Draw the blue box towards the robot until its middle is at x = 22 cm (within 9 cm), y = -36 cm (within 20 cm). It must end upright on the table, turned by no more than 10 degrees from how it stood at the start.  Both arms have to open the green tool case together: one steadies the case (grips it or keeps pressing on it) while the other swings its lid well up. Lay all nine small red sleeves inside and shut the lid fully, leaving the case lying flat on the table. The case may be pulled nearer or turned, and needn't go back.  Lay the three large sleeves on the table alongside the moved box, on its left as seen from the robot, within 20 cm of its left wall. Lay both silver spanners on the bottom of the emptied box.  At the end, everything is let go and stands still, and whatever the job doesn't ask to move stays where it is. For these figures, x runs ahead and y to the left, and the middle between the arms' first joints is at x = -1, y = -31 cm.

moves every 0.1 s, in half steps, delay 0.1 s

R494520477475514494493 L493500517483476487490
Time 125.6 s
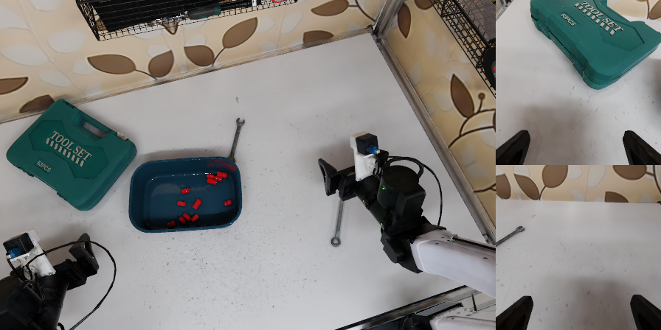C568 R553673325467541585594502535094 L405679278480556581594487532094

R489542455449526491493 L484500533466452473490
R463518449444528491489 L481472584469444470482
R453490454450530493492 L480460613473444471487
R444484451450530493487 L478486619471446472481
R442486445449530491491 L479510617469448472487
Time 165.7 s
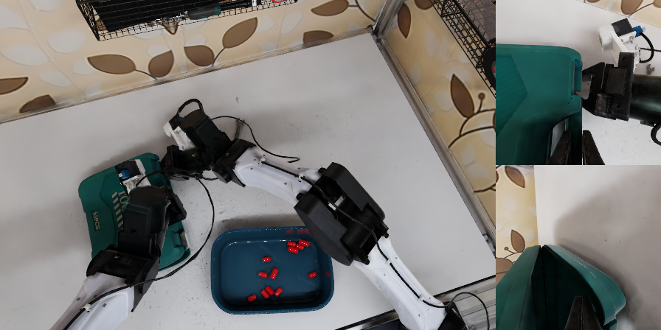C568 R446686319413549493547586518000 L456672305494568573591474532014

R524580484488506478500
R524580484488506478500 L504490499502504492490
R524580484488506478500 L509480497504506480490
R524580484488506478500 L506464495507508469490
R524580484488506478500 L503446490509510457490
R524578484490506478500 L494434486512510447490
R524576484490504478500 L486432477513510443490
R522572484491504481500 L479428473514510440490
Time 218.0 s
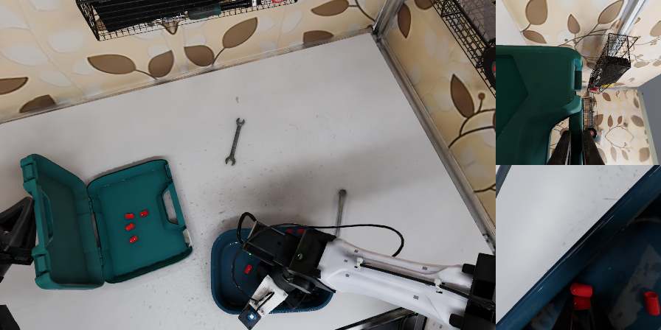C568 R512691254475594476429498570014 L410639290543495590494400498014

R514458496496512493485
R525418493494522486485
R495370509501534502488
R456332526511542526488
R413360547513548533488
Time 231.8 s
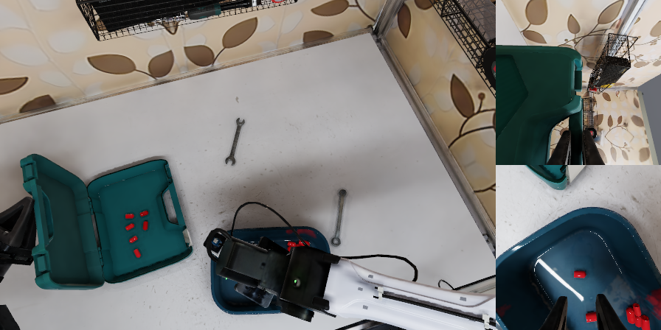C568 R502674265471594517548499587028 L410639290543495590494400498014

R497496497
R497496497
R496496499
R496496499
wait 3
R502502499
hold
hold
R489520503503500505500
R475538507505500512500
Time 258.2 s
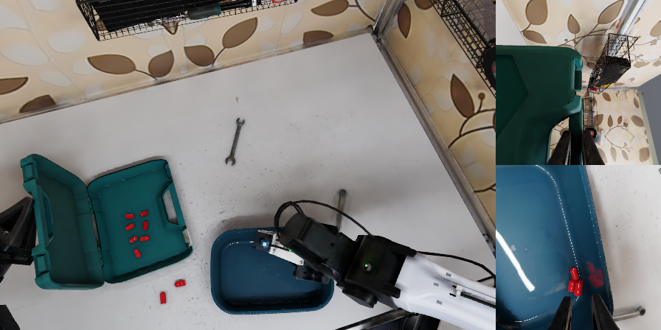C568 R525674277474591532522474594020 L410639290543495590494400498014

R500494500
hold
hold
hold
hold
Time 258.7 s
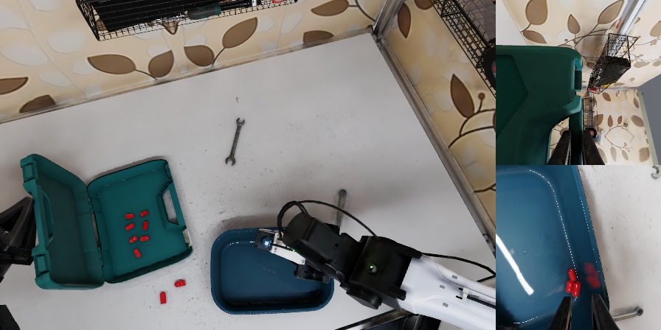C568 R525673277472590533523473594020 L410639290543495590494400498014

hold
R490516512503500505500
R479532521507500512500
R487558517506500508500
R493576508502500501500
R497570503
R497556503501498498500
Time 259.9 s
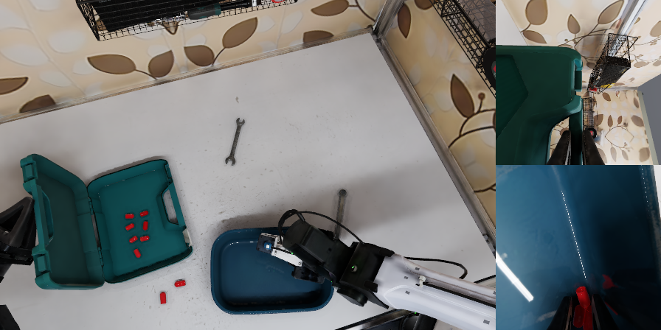C568 R526690278472590533524474593020 L410639290543495590494400498014

R500508500
R502510499
R502510499
R502508499
R502506499
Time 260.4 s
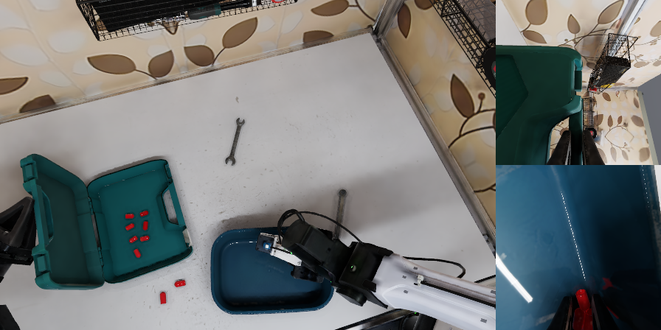C568 R526690278472590533524473593020 L410639290543495590494400498014

R502504499
R502504499
R502504499
R502504499
R502504499
R502504499499500498487
R502504499499500498487
R502502499498500499495
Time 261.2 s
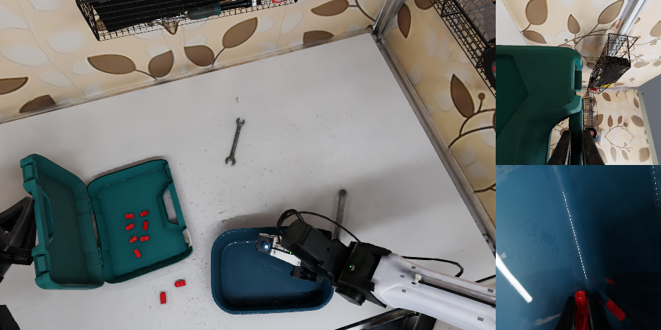C568 R526691278472590533523473594009 L410639290543495590494400498014

hold
hold
hold
R528470475486510492494
R556440454475520486494
R521384473475538507500
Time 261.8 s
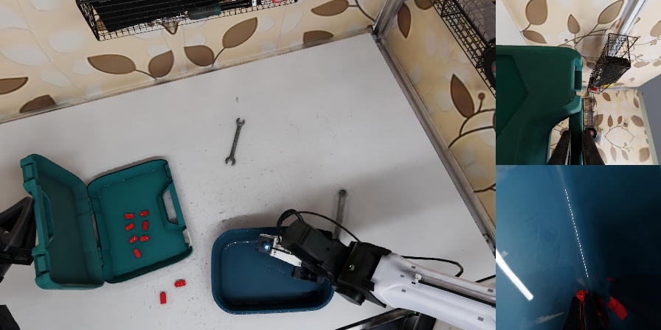C568 R528690277475592531524475594004 L410639290543495590494400498014

R472342502482552532500
R410368512480558540500
R377414506472556536497
R356470492465552527497
R346498484461552524497
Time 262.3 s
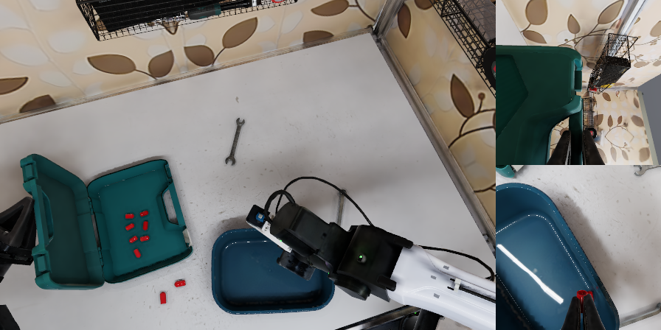C568 R516669278470591527551491586004 L410639290543495590494400498014

R339498486465554525497
R333490493468554528497
R330486496470556529497
R334488495468556528497
R330488494468556528497
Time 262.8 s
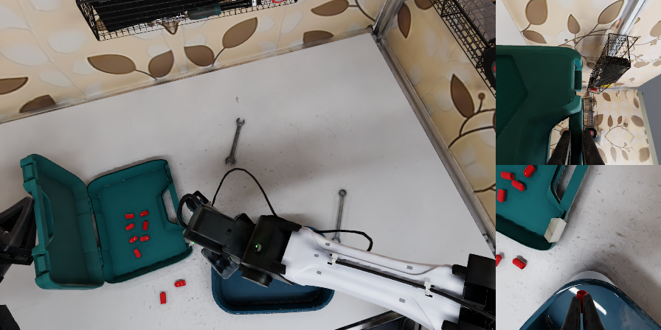C568 R484673276467593517573513568004 L410639290543495590494400498014

R328488496470554529497
R327486499475544534497
R330486502482536538497
R379520501487524528497
R419550498493514517497
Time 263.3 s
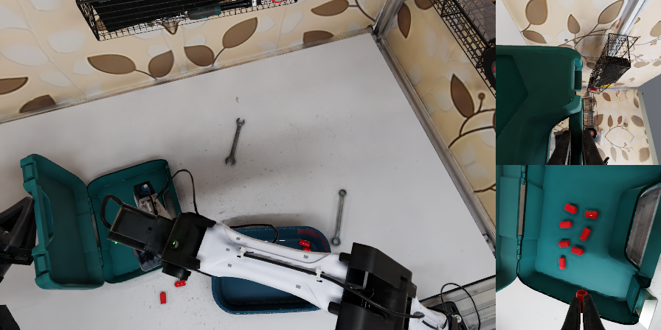C568 R451675277456589515583534544004 L410639290543495590494400498014

R462560495495508509497
R476552497498506508497
R482534497500504508497
R485526495500502506497
R482516497500502506521
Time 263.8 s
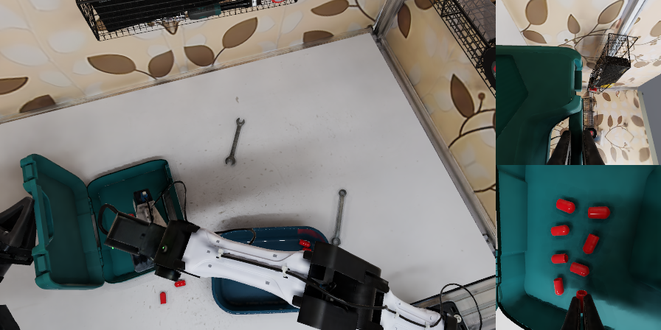C568 R448687276457589514585535539004 L410639290543495590494400498014

R483508495500502506521
R485502495500502506514
R485498495500502506500
R485498495500500506500
R485498495500500506500
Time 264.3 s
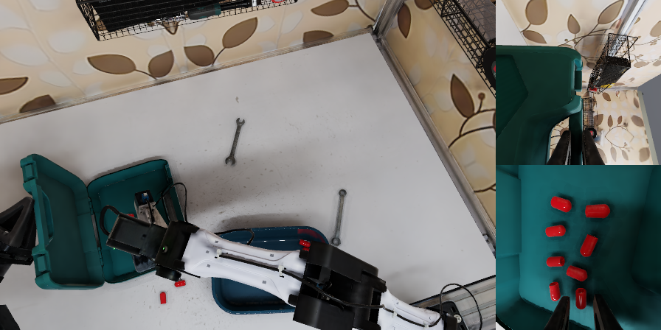C568 R447689276457589514585535539023 L410639290543495590494400498014

R507462490498500499500
R532426485497500491500
R555376492499508491500
R563318500502518501500
R594306508508532502500
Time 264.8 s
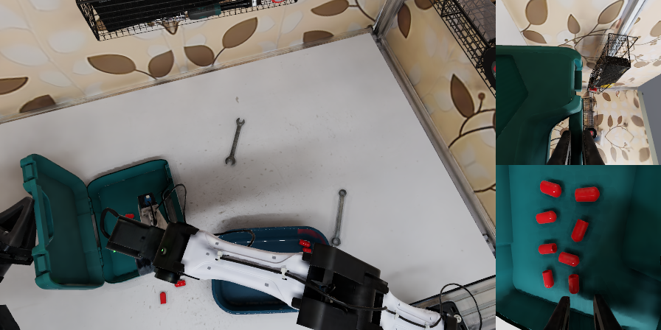C568 R453684274463592512588531536023 L410639290543495590494400498014

R622322512510544501500
R667394509508552486500
R692458506506558473500
R705496508505560464500
R703496512507562464500
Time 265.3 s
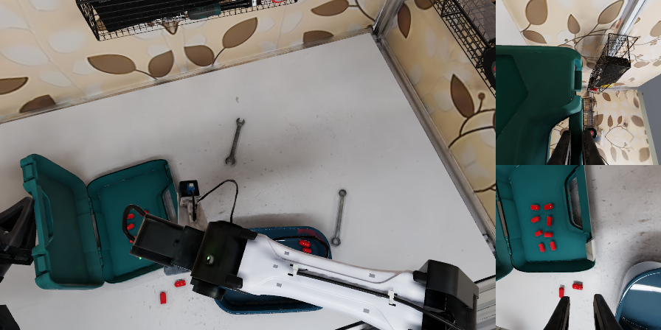C568 R476664273471593522595527515023 L410639290543495590494400498014

R698484515509562469505
R698474516513562472505
R685472523513560479500
R672476525513556483500
R634496526512544487500
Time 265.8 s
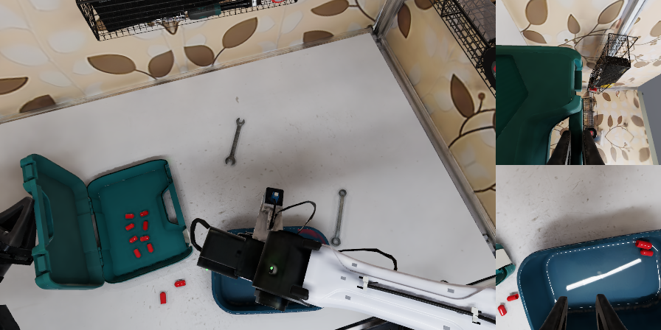C568 R510666272497596529598509481028 L410639290543495590494400498014

R602514523513534491500
R578536513508522488500
R567550506505514485500
R546526508507508492500
R528502513507506496500
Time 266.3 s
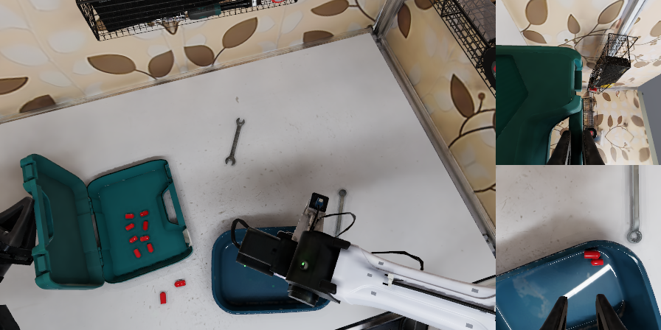C568 R527675273510595528594500466028 L410639290543495590494400498014

R514486517509504499500
R512480516509504499500
R514480515509504499500
R516480515509504499500
R515482513507502498500
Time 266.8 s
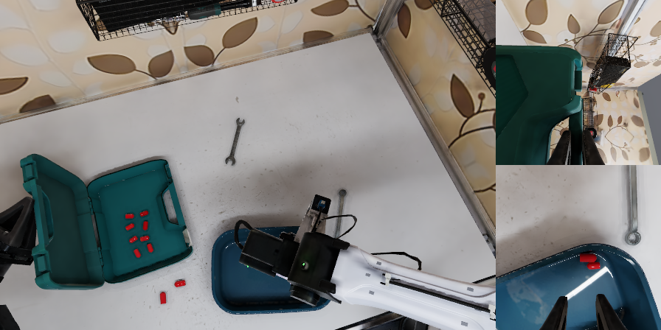C568 R528676273511595529594500465028 L410639290543495590494400498014

R512484508
R510490501
R504496499
hold
hold
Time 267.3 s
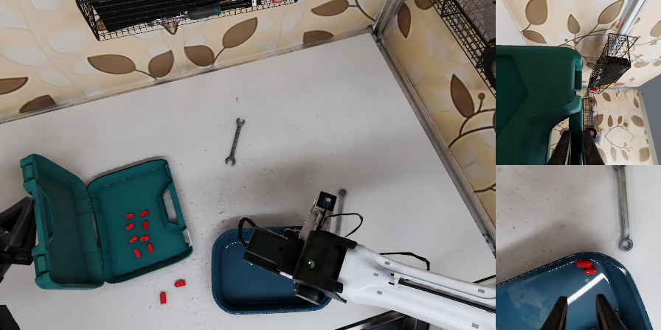C568 R530674274512594532593500464028 L410639290543495590494400498014

hold
hold
R511498497496484486500
R526498496490470470500
R525498495492472472500
R518504497494480479500
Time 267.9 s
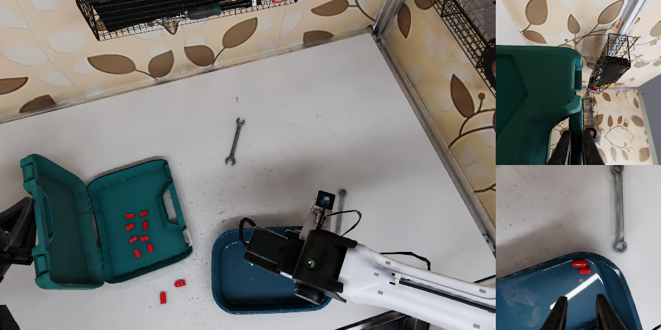C568 R532673274515594531595495470028 L410639290543495590494400498014

R513510498494490486500
R507510498497494489500
R504510499497496491500
R502510499498496493500
R500508500
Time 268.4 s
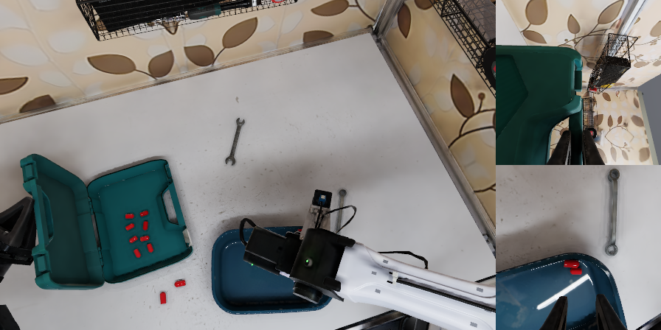C568 R533673274519593530596488475028 L410639290543495590494400498014

hold
hold
hold
hold
hold
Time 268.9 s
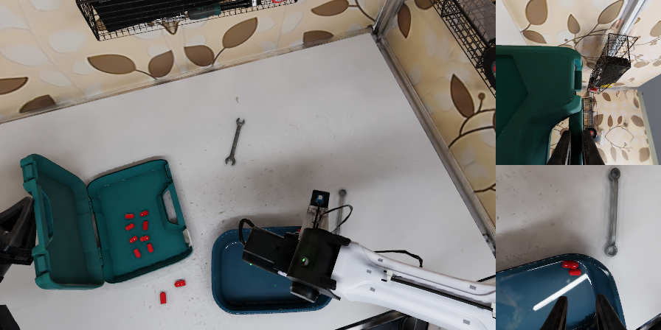C568 R534674274521593530596486477028 L410639290543495590494400498014

R488524507502502507500
R474548515507502512500
R482572511503500509500
R497586503501502502500
R504574501
R502560501499502502500
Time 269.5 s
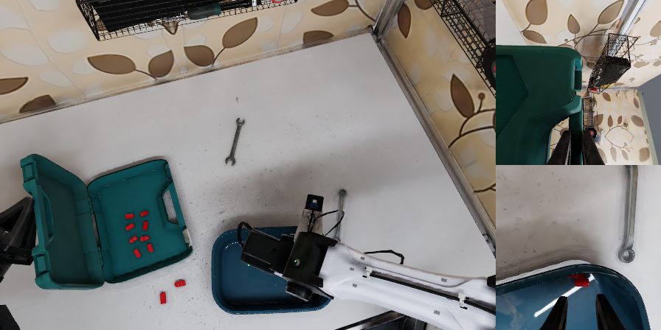C568 R533683274520593531596487477028 L410639290543495590494400498014

R502542501501502502500
R504534499500502500500
R507524498
R507516498
R506512500
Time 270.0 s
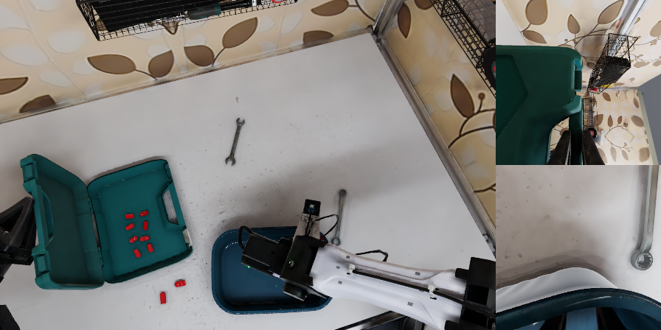C568 R533690274521593530596486477028 L410639290543495590494400498014

R507510498
R507508498
R504504499
R504504499
R504504499
R504504499498500499485
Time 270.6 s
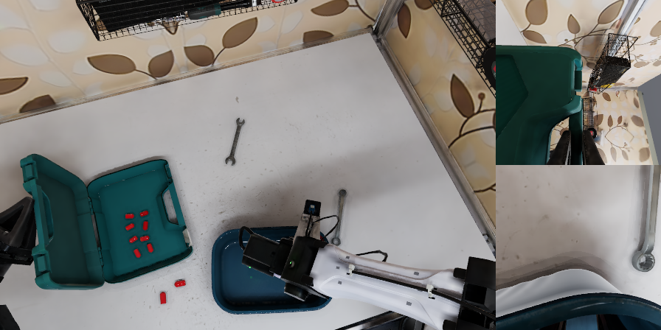C568 R533691274521593531596486477028 L410639290543495590494400498014

R502504499498500501485
R506504495498500499492
R506504495
R506502494
R506502494
R519460485490492493486
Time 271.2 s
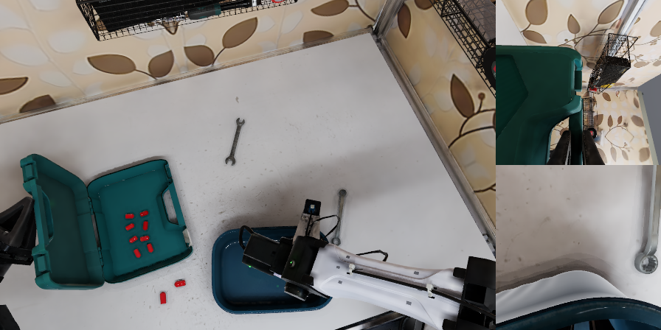C568 R533691275520593531596487476014 L410639290543495590494400498014

R531416474483486488486
R498372485489482509489
R452340500495480536489
R398370506496474547489
R368412501495470544490
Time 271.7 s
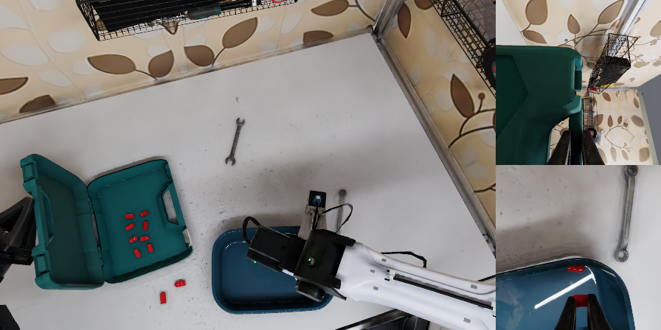C568 R531674275511594531598494483011 L410639290543495590494400498014

R343464494489466534490
R327490491488466532490
R311496490489464534490
R306490491490464539490
R304484492492466541490
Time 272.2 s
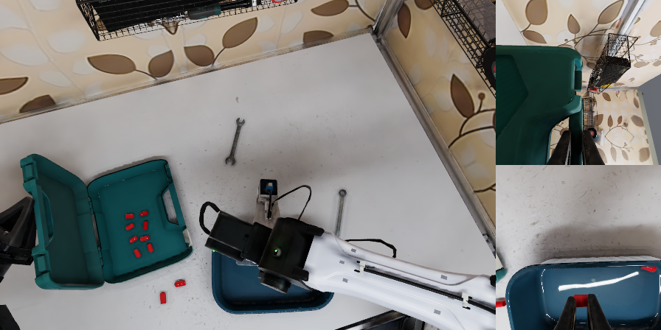C568 R504671277491596527599510499011 L410639290543495590494400498014

R302482490492466541490
R298480491493464544490
R294478491495464544490
R306482497499468546490
R320484501501472546490
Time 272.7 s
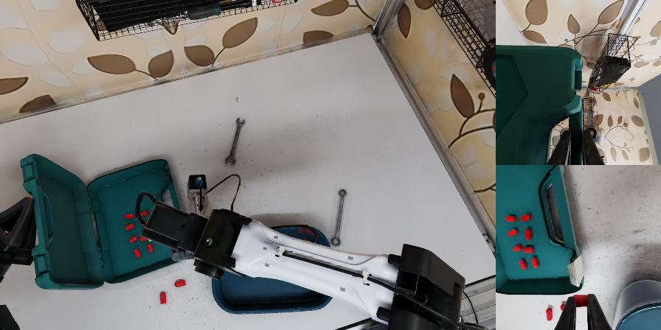C568 R470673280468593521595529514011 L410639290543495590494400498014

R372520494500478534490
R410550485497484522490
R446558479498488514490
R463552476497488510490
R473538477498490508490
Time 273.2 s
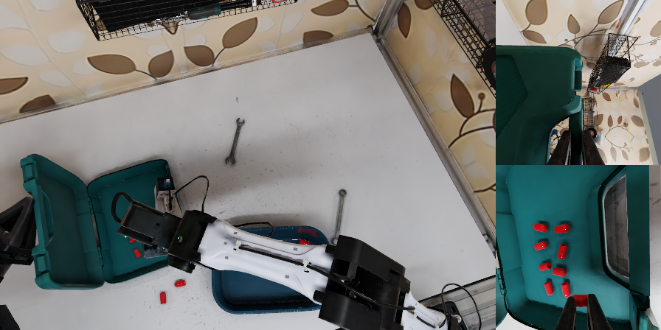C568 R455684281459589519590538520011 L410639290543495590494400498014

R475526480497490510490
R472510481497490510516
R472502481497490510516
R472494481497490510513
R476494482498492508500
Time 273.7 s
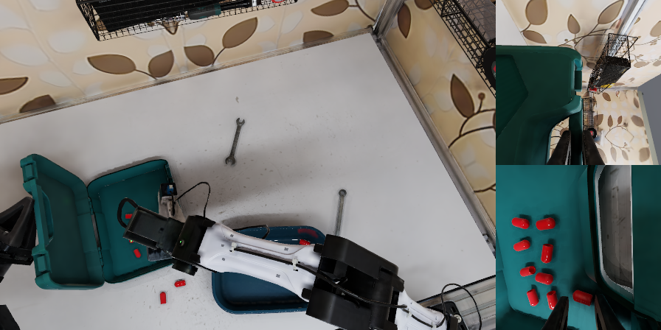C568 R455690281459589518590538520026 L410639290543495590494400498014

R476494482498492508500
R476494482498492508500
R499460477496492501500
R523426473492494491500
R546376485499504491500
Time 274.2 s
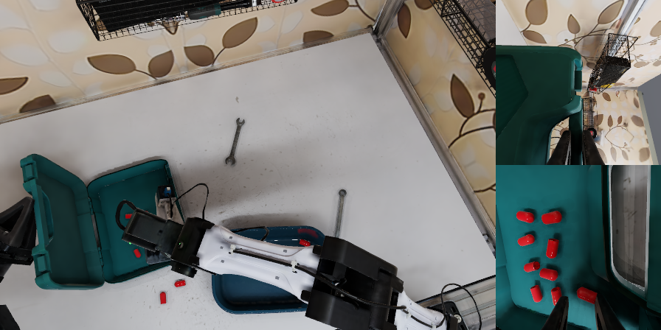C568 R454690279458590516590538522026 L410639290543495590494400498014

R561326500505512497500
R592312507515526500500
R617324513521538498500
R659388513523548486500
R688454507521554471500
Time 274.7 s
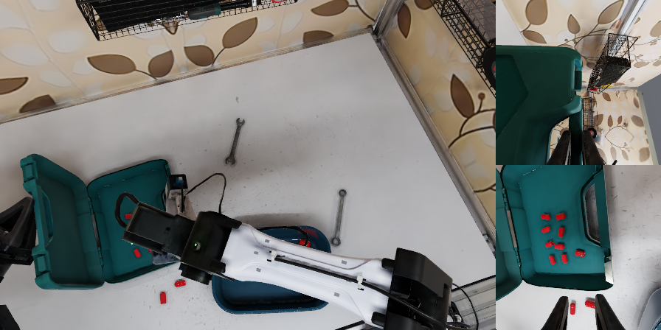C568 R467665277462590522592535516026 L410639290543495590494400498014

R701494507520558462500
R700496509522558463500
R695484513524558468500
R694472515528558471500
R677472516528554477500
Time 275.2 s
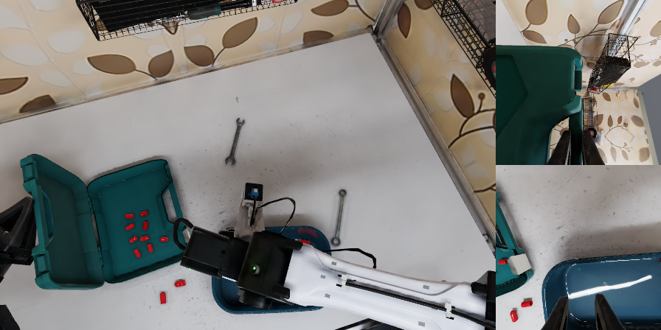C568 R502666276492592537599512490026 L410639290543495590494400498014

R662480518529550482500
R628500518525540487500
R599518520521532492500
R579534516514524490500
R566542510510516488500
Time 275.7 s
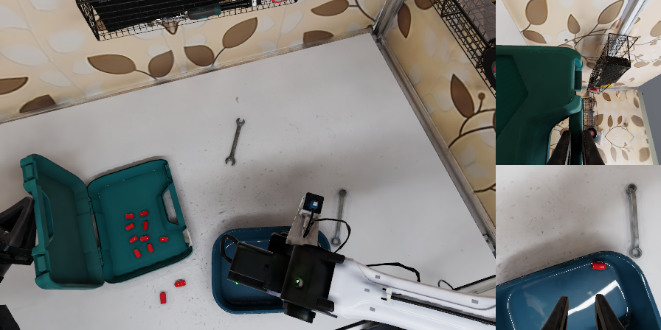C568 R526670276512588545595502469026 L410639290543495590494400498014

R543520511511512493500
R528500513511508497500
R516486517513508500500
R516486515511508499500
R519486512509508497500
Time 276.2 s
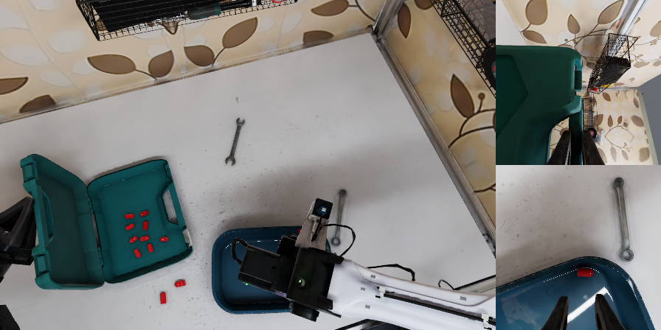C568 R530675276516588545594500467026 L410639290543495590494400498014

R521486513509506497500
R520488510507506496500
R517490505505504497500
R512490502
R506492500
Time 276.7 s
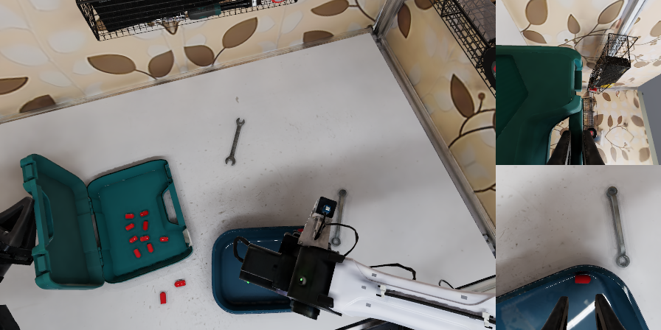C568 R532674277518586548593500464026 L410639290543495590494400498014

R504496499
hold
hold
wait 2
R487524509502498507500
R474548515504498514500
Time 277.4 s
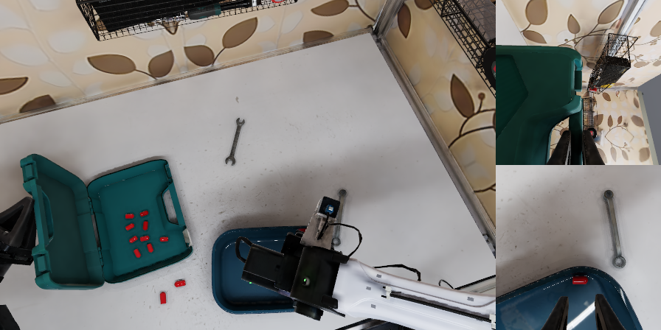C568 R533674277519585549593501463026 L410639290543495590494400498014

R479568514503498511500
R482578511501498504500
R486574506
R489564503498498499500
R489546503500496500500
